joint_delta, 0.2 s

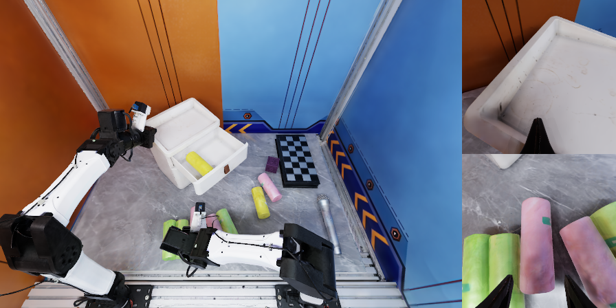R joints 75 104 70 -32 30 69, 187 63 79, 58 19 -79, 5 -98 -19, 55. L joints -3 96 88 -23 14 10, 495 233 282, 83 -28 -48, -33 -94 -2, 0. Camera -58 -63 795, 65 0 -76, 0 -100 -1

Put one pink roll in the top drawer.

R504503497500481503499 L501507500467497498501
